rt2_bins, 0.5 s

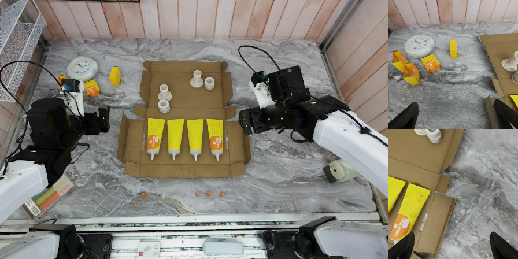R 332 -193 122, 48 15 -86, 31 -95 1, 92. L 359 280 124, 86 -6 -50, -7 -100 0, 92. Camera -5 8 702, 45 -3 -89, -2 -100 3

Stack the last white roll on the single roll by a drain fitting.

1 128 128 128 128 128 128 0 128 128 128 128 128 128 1
